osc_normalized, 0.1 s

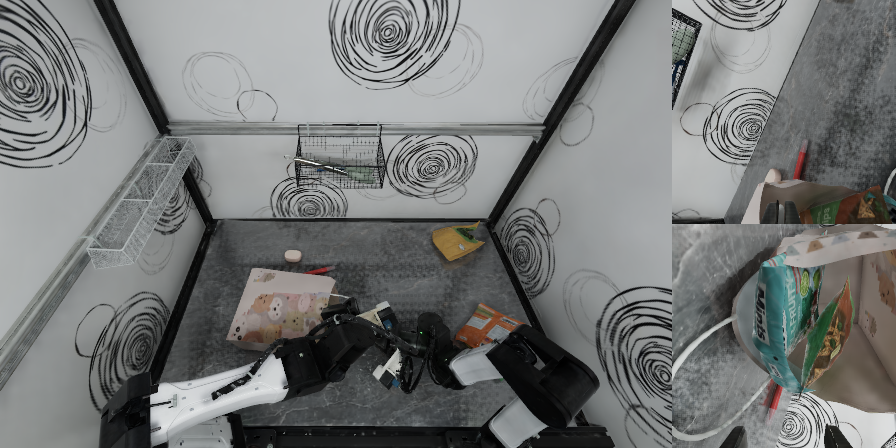R 243 -30 88, 31 90 -31, 4 31 95, 41. L 255 24 253, 89 -25 -38, -45 -41 -79, 4. Camera -75 64 892, 67 0 -74, 0 -100 1

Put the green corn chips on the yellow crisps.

[-0.002, 0.001, -0.003, -0.005, 0.000, 0.000, 0.15, 0.000, 0.000, 0.000, 0.000, 0.000, 0.000, 1.00]
